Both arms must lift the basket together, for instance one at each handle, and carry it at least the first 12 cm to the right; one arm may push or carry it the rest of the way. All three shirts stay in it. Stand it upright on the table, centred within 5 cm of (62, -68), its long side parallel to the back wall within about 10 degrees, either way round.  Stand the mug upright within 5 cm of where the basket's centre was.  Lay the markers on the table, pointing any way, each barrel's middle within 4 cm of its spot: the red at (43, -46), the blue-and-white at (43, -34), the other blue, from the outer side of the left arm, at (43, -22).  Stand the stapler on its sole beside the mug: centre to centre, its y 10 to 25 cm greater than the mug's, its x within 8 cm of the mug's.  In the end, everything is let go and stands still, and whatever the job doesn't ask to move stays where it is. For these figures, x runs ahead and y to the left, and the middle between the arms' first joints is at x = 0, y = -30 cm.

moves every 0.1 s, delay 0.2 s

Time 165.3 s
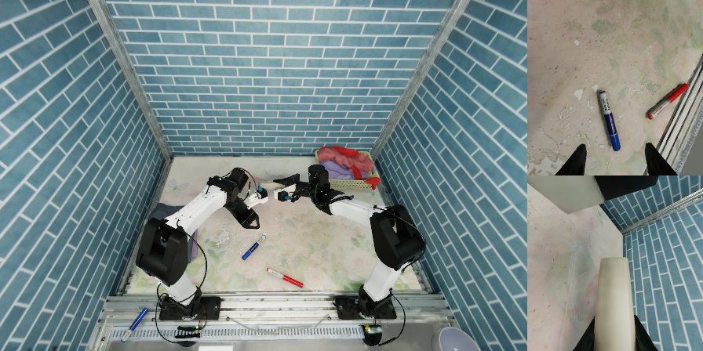C551 R509679392415532542500421561028 L490696343542591497560470426053

R479549559459529502490 L492534490520483514500
R477548552460531502490 L495525498518486510500
R479537541463532502490 L495512507514488506500
R485528535464534502490 L495506508510491503500
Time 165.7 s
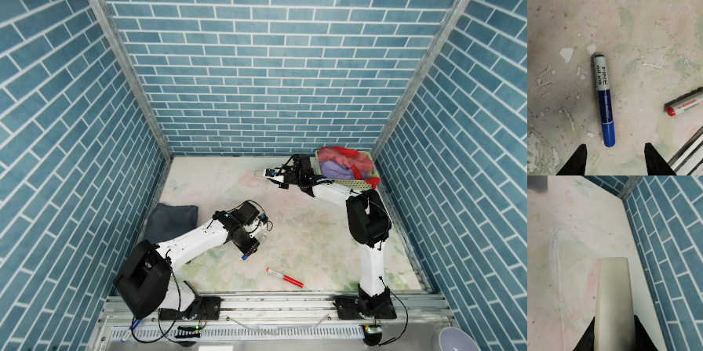C551 R501694414429550549525453585028 L488709333524596516571494430053

R493522528465535503490 L493502507506493502500
R499520523466536504490 L492502503504495502500
R503531513469532505490 L492503500503496502500
R503541507472528505490 L492504499502496502500
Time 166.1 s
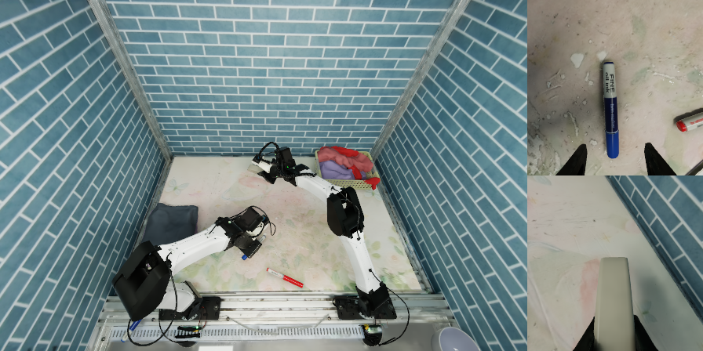C551 R495698424442562552553481582028 L489709335523595522574498432053

R503549501478520503490 L493503499501497502500
R502548500485513502490 L496503499
R502536500492508501490 L498501499
R501524502498504501490 L499501499
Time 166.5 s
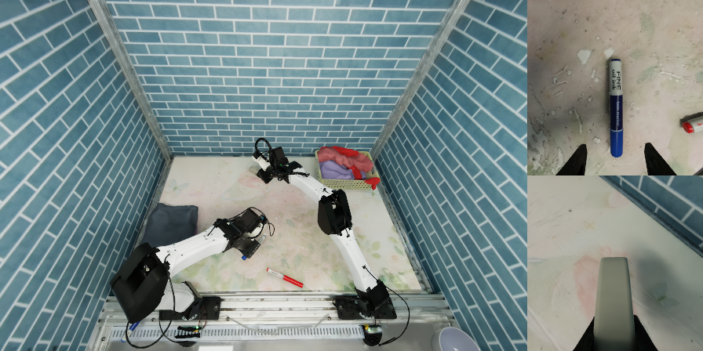C551 R495712424450572548569499572028 L487710335521595524576500435053

R500517504
R498515505
R497510506
R497510506
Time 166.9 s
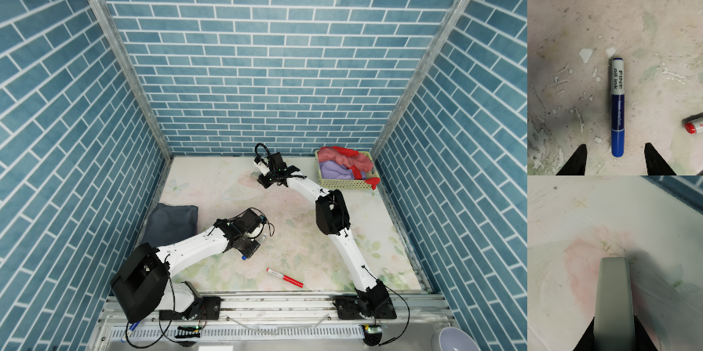C551 R496716423452573548571501571028 L487710335521595524576500435053

R498511504
R499512503
R499511503
R499509503
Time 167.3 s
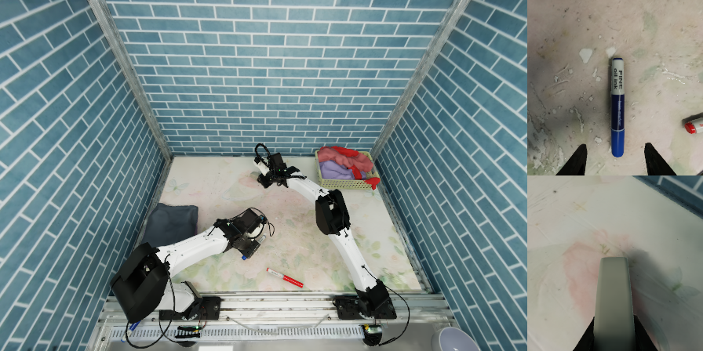C551 R496717424451573548571501570028 L487710335521595524576500435053

R498508503
R499508502
R499506501
R500502501
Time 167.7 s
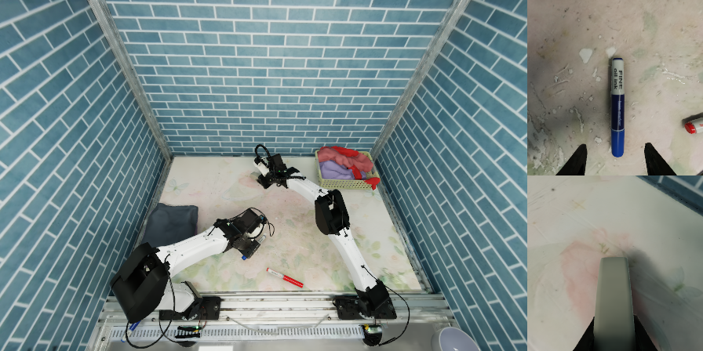C551 R496719424451572549571500570028 L487710335521595524576500435053

hold
R500497501
R500498501
R500498500
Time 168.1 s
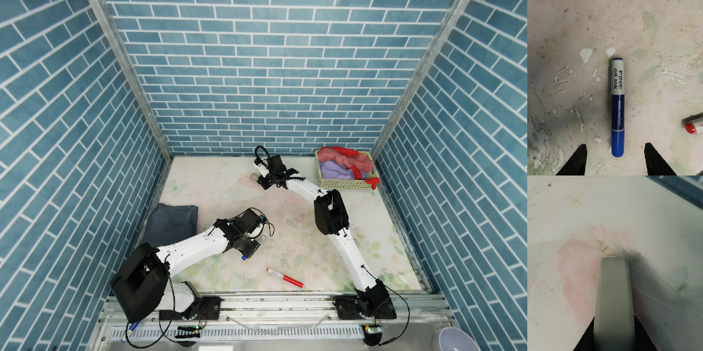C551 R496719424451572549571500571028 L487710334521595524576500435053

R500498500
R500498500
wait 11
R500498500500500500530 L503509503
R500497500500500500530 L506519506
R500496500500500500525 L509528509
R500496499 L509535509
R503485497 L509530509
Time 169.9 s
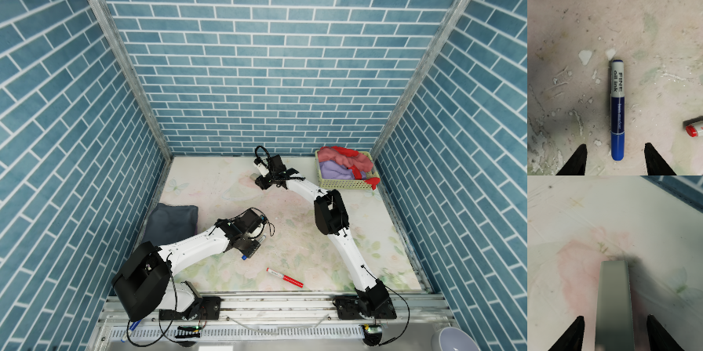C551 R495719425451572549571500571056 L488715336520595523576500435053

R505474495 L510523509
R512456485499499498500 L509516509503499498500
R519437477499498497500 L507514507
R530440459497497494500 L505512504
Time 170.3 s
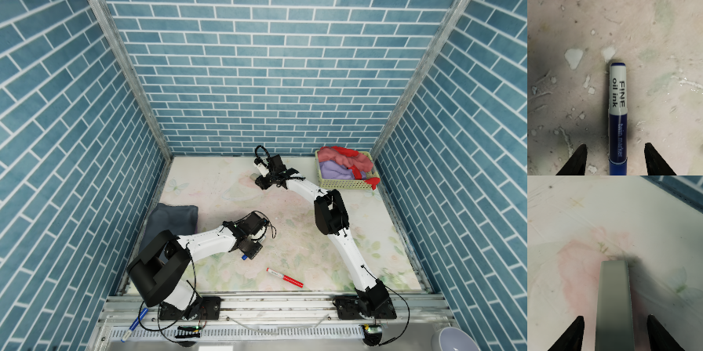C551 R496717424451572549571500571056 L489721337520595523576500435053

R537452446495496492500 L503511503
R540478439490496491500 L501509502
R538498441488498491500 L500508501
R530509453488499492500 L499508500
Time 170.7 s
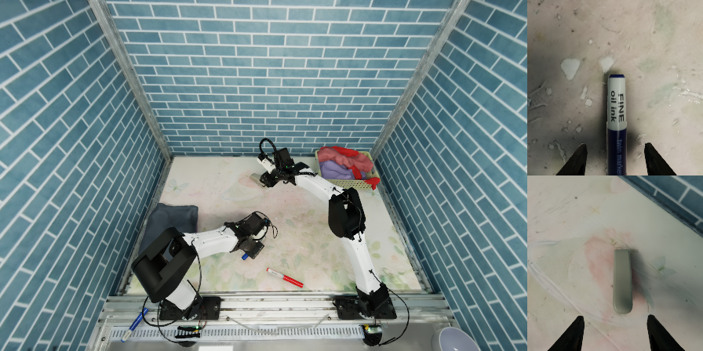C551 R505698408453576546568498574056 L491722339521594525576500435053

R524511461489500494500 L499508499
R515505477492500496500 L499508499
R511501485494500498500 L499507499
R507498491496500499500 L499503500
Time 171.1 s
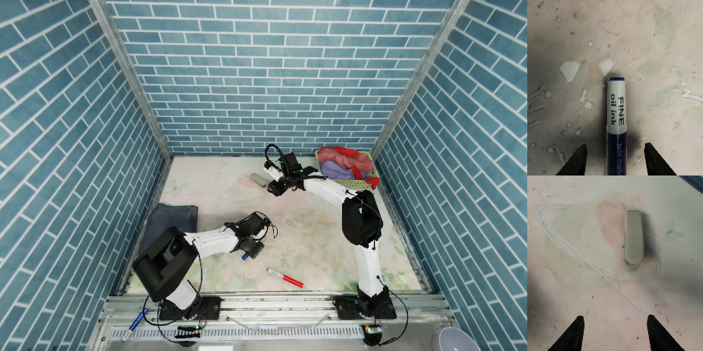C551 R511701399457581539567500574056 L491723338521595525576500435053

R507497491496500499500
R506497491496500499500 L500500500500500500460
R506498491496500499500 L500500500500500500460
R505497492 L500500500500500500465
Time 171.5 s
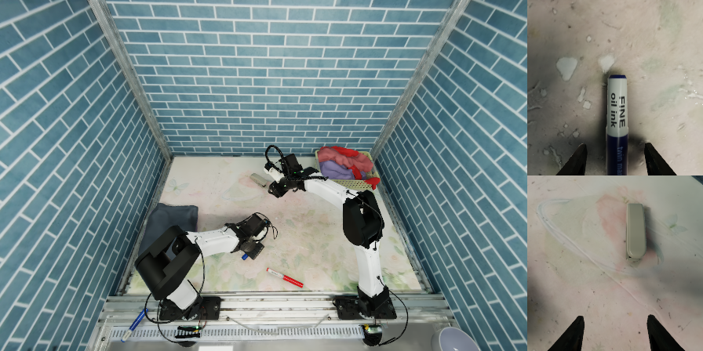C551 R512701398457582538567500574056 L491724339521595525576500435026

R503499494 L500500500500500500482
R501501495 L500500500500500500483
R501503497 L500500500500500500483
R500503499
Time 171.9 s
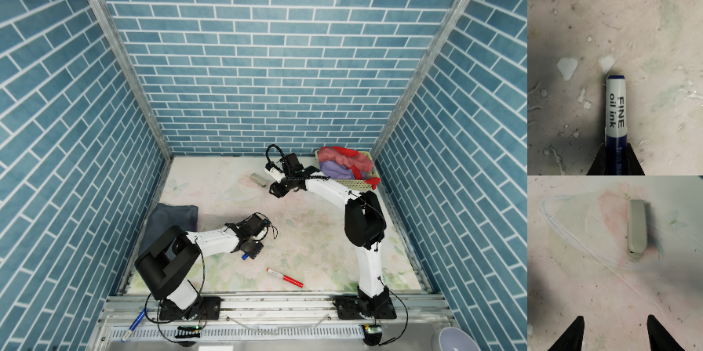C551 R512700397458583537567501574056 L491724339521595525576500435017

hold
hold
hold
hold
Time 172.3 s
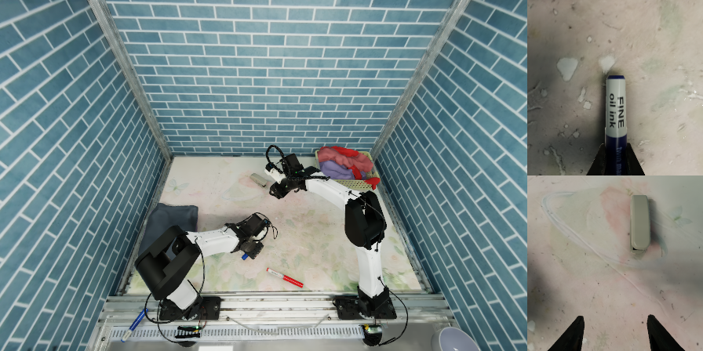C551 R513701396458583535567502574056 L490724338520595524576500435017

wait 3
R508495496 L500489500
R517490491499499500500 L500479500
R535481477497498500500 L503463504498499501490
R547470466496496500500 L507448511498498502490
R555466451495494501500 L519454529497491504490
R556467442495492501500 L523469540495486507490
R552477431494491502500 L525491550492477510490
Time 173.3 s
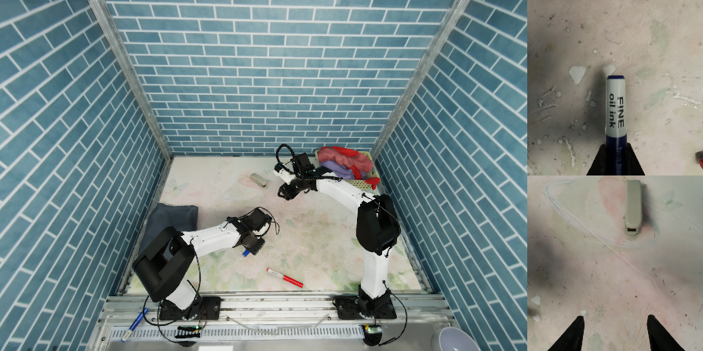C551 R526693389457584534567504574056 L494713343520595525577500437017

R548485426493490502500 L524503555491472510490
R541494420493488502500 L524500558494469507490
R537499417493487502500 L524494561498468503490
R527509413495485502500 L523491562501472500490
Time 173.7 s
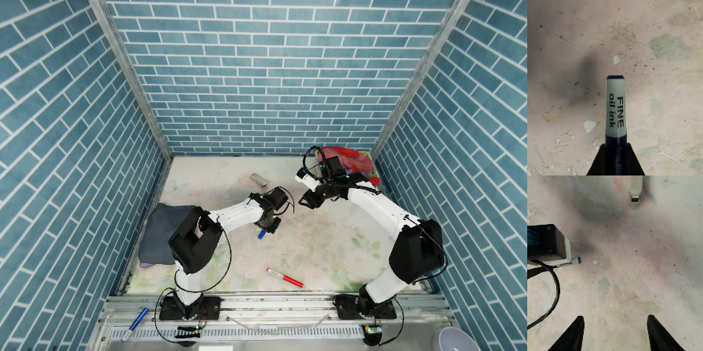C551 R544683368453583529562508578056 L508713361508597522589503455017

R519517412497483502500 L523492561503476499490
R498529425497481497500 L518502552504482499490
R481536441497479493500 L514511544505486499490
R460542452490482484500 L503520526503491500490
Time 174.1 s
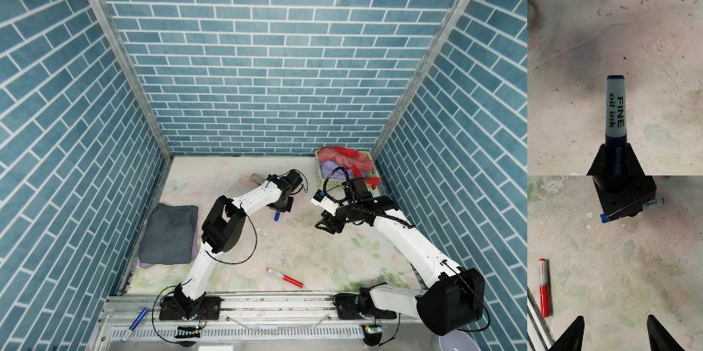C551 R551686340448583521548508587056 L521712384507595529598500478017

R453548457485488476500 L498523517502494501490
R455546456484498468500 L495518511502496501490
R461542455486507462500 L495516510502497500490
R466530463496512464500 L494515508
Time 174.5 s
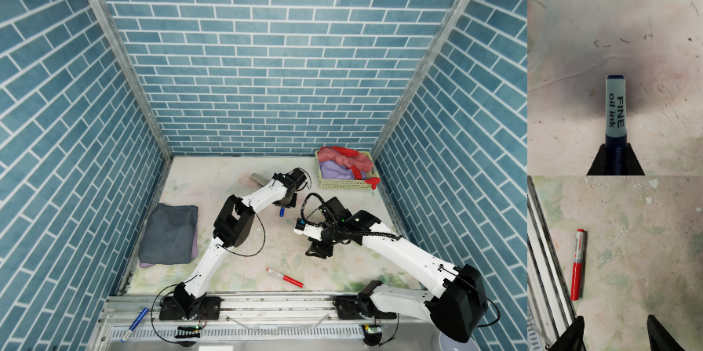C551 R534700320466594496529515595056 L523719388505595531599500483017

R470526469502513466500 L494514507
R482521482506513474500 L494511506
R490517490508512480500 L493509506
R502510498507510486500 L493507506
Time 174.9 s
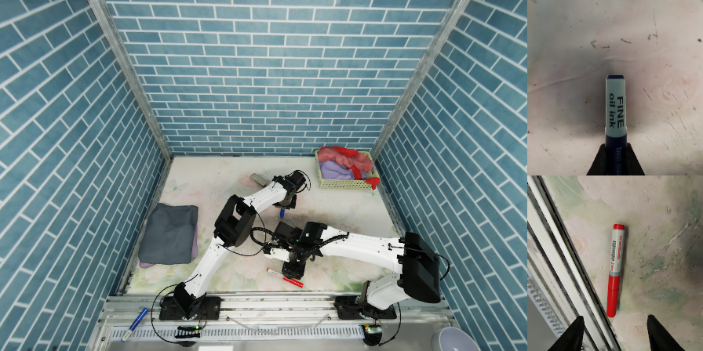C551 R521707309490599494533509594056 L523722389505595531599500483017

R507506503505507490500 L493505506
R509504505504505492500 L492505505
R508505503502503493500 L492504504
R508505503502502493500 L492504504
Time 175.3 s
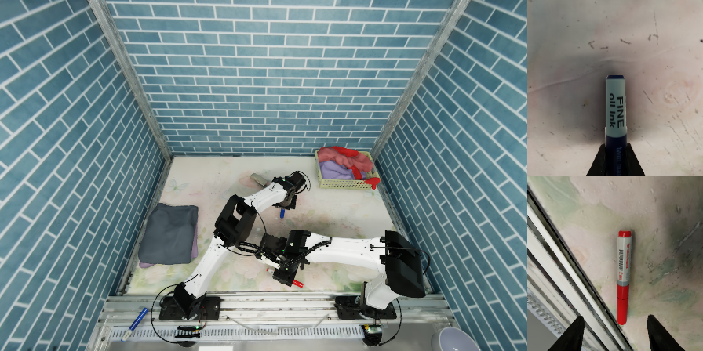C551 R519708308496600499540503591056 L524723389506595532599499483017

R507505502502501494500 L492503504
R506504501501501494500 L493503504
R504503500501500496500 L495503502
R502501500 L497502500
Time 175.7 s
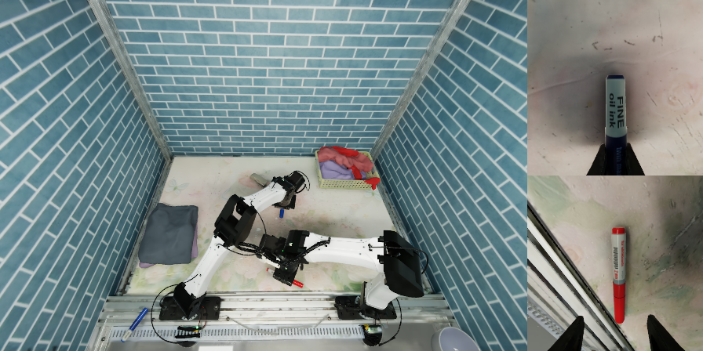C551 R521709309500600500542500591056 L522723390505595532599500485017

hold
hold
hold
hold
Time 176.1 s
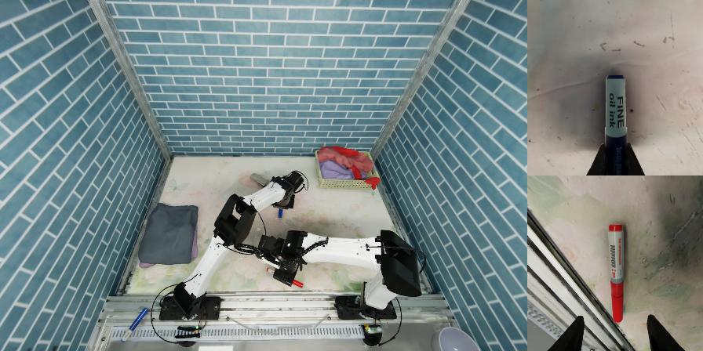C551 R521709309501600501542499591056 L521724390504595532599501485017

R501510500 L501498499500500500526
R503521500 L501497500500500500526
R506531499 L501496500500500500522
R507538499 L501495500
R503533501 L501483499
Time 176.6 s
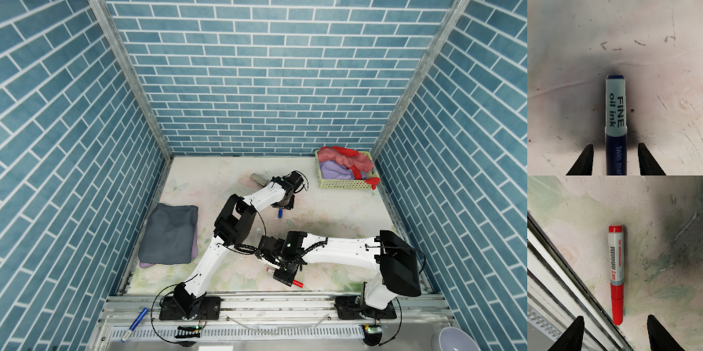C551 R522713308502600501542499591056 L521724390504595531599501485042

R499527502 L501471498
R497520502500499503500 L490457492497495498500
R498517501 L479446487495489496500
R500514501 L457447473489479493507
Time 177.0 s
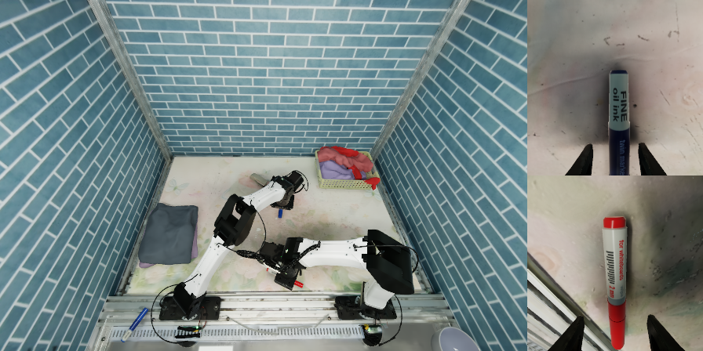C551 R523721308503600500542499591056 L520722389502596529599502486042

R502512500 L440448465485470490507
R503510500 L428457455482464490507
R504508499 L427466452480460491500
R505507499 L438475453482463493500
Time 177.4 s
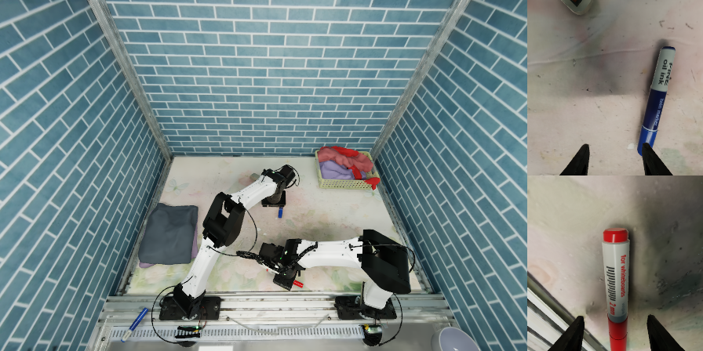C551 R521723308501600501542499591056 L499710379499599516599498517051

R505506499 L448479455484467494500
R506506499 L464482463488475495500
R506506499 L474484470491481495500
R505505499 L488486480494488496500
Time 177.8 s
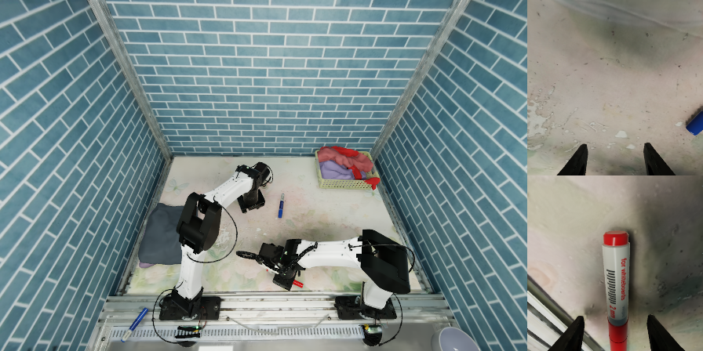C551 R521724308501600501542499591056 L483706369499600503589500546052

R502503500 L496488486496494496500
R500501501500500500460 L501489490497497496500
R500501500500500500460 L502489491498499497500
R500500500500500500461 L501489491498499497500
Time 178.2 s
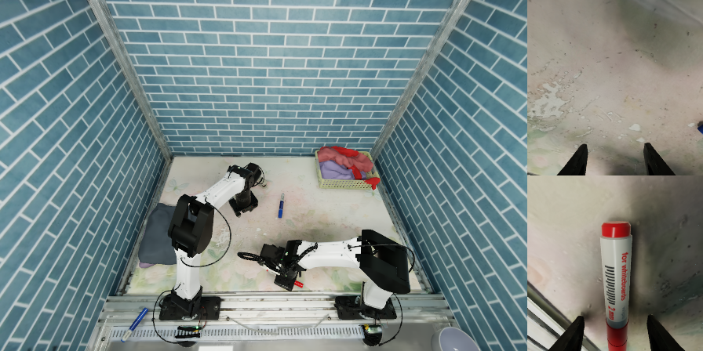C551 R522725308501600501541499591039 L479705367500600500584500554052

R500500500500500500482 L501489491498499497500
R501500500500500500484 L501490492499499497500
R500500500500500500484 L500492495
R501500499500500500484 L500497497
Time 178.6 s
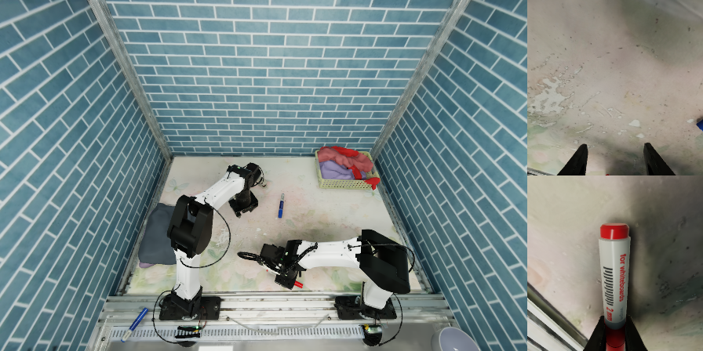C551 R522725308501600501541499591017 L480703365502600499584499554052

R501500500
R500500500 L499503500
R500500500 L499503500
R501500500 L499502501
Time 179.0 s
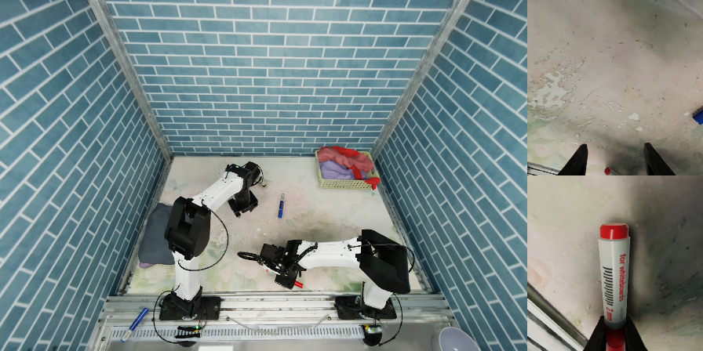C551 R522725308501600501541499591017 L480702364503600499584499555052

R501500500
R501500500 L501501502
R501500500 L501501502
R500500500
R500500499
R500500499
R501500500
R500500500
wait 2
R500490499 L492499494498496500500
R501480499 L482497488497490500500
R503465505500502499490 L463494473493480500500
R503450512501504500490 L448488460491471499500
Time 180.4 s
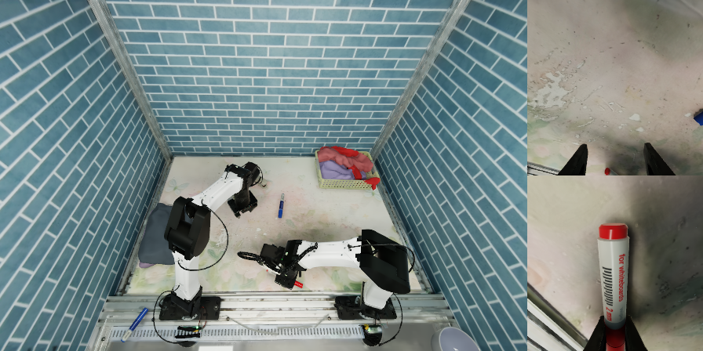C551 R523725308502600501541499591017 L478703364503600497582499557052

R506452533503511500490 L437481450491464499500
R515463548504517498490 L433480444490461500500
R525479562503524495490 L433483441489460500500
R530487569502527495490 L435486439488460500500
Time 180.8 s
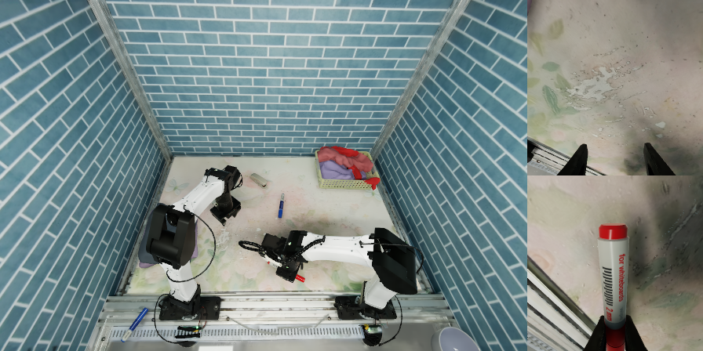C551 R526713319502600501553498585017 L455699350506599491554504584052

R528491573500528496490 L435485439490460500500
R526494574499528498490 L437482439492461501500
R525493573497527499490 L439478438495462502500
R525493572496527501490 L440477437496463503500
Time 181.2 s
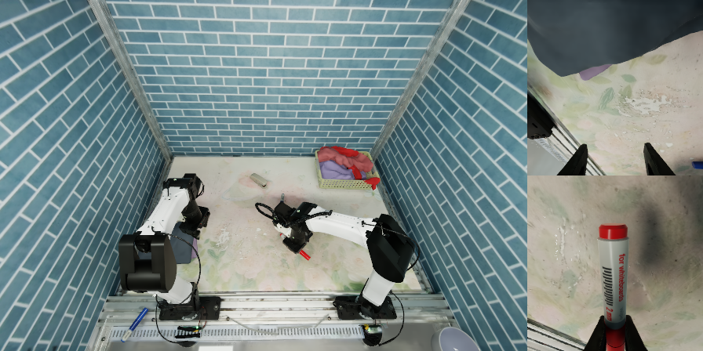C551 R536712343506600499577496563017 L432694335511599491510508599052

R524493572497525501490 L444478433498463504500
R523493570497524502490 L447481431499465506500
R521493567499522503490 L453489429499466507500
R520494565501521503490 L457496429498468508500
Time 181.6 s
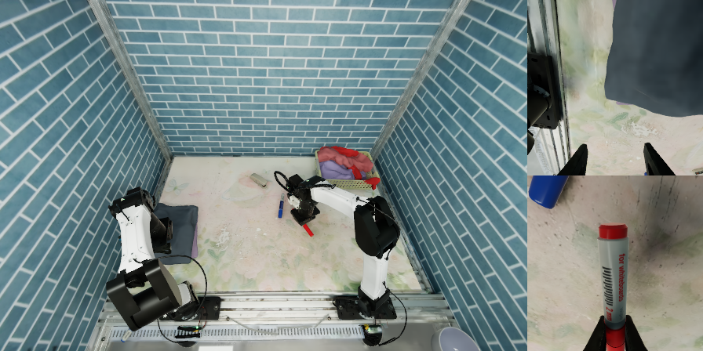C551 R546713370505600497592497539017 L411686316508600501461502592052

R517502552502517502490 L463512429497470507500
R513510541502514502490 L465524430496471506500
R507518522501509501490 L472539433496475504500
R501521513501506501490 L474548437497478504500
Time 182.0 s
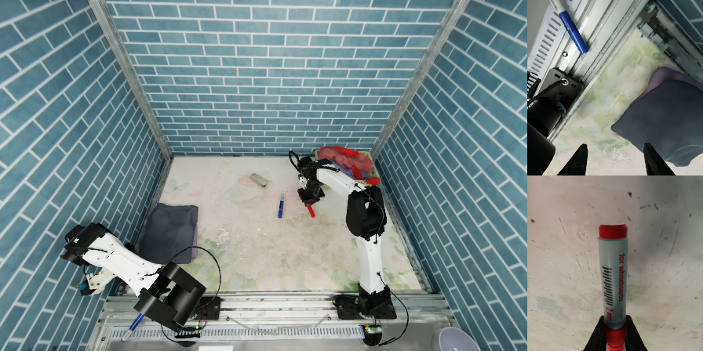C551 R553714386503600499597498523017 L399688296502600503428499570052

R496517508502504502490 L483551447497484502500
R494516506502503502490 L488549455497489501500
R494514504 L492538468497495502500
R494512504 L494528477498498503500
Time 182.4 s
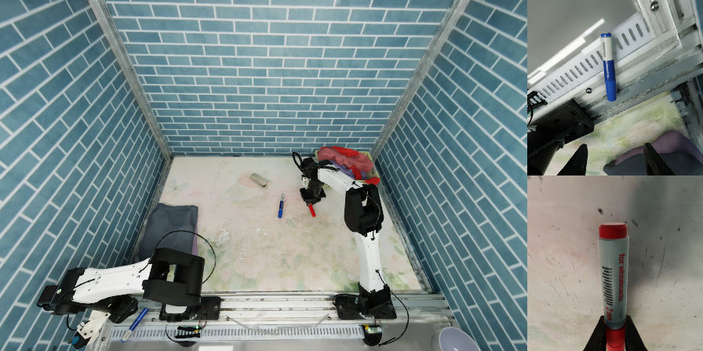C551 R555721388503600498598497520017 L396705276503600503411502545052

R494509504 L495516486498501503500
R495507503 L496508492498503502500
R494505503 L498505496498503500500
R495504501 L501504498498503499500
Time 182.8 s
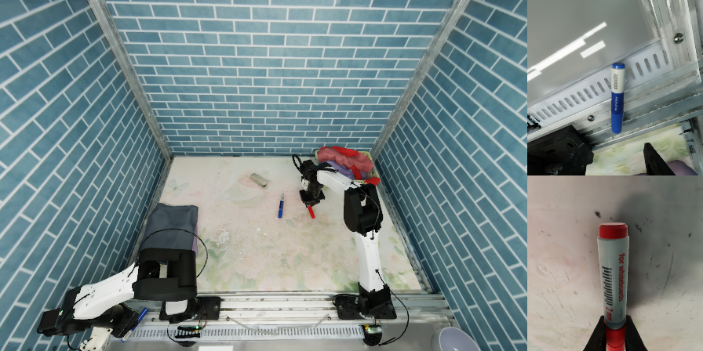C551 R554723389503600499598498519017 L394709272500600502410499543052

R495503501 L503504498498502498500
R495502501 L504503498498502498500
R495501501 L504503498
R495501501 L503502499
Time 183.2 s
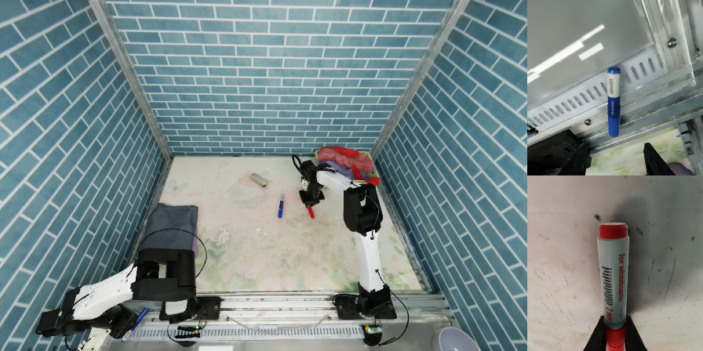C551 R554724389503600499598498519017 L394710271500600501410499543052

R496501502 L502501499
R497500502
R497499502
R497498502
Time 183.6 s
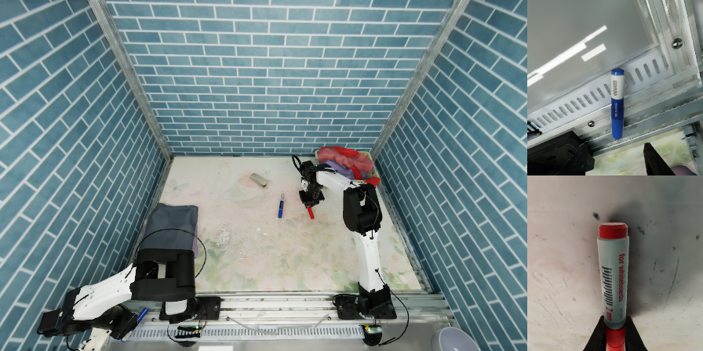C551 R554725388502600499598498518017 L394710271501600500410501544052

R498499502
R498498502
R499498501
hold
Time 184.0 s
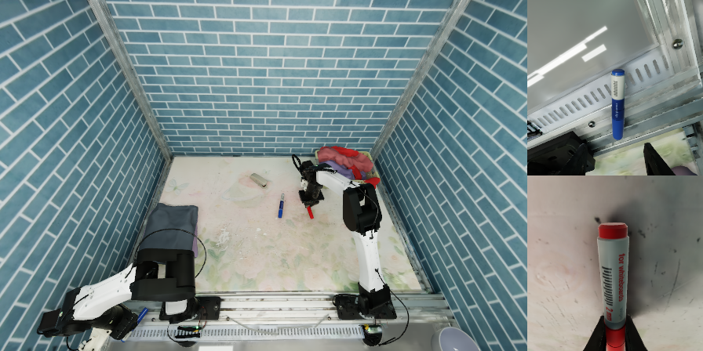C551 R554725389501600499599499517017 L394710271501600500410501544052

hold
hold
R500498500500499500527 L500510500
R500497500500499500527 L499519499501501500500
R500496500500499500522 L497528499
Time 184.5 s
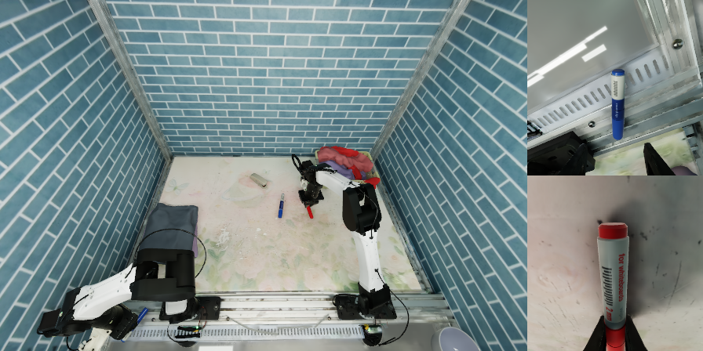C551 R553724389501600499598499517031 L395711271502600500410502544052

R501496499 L492529497
R501485498 L489525497500501505500
R501474499 L488520497499500506500
R508460489499504501500 L488514497499500506500
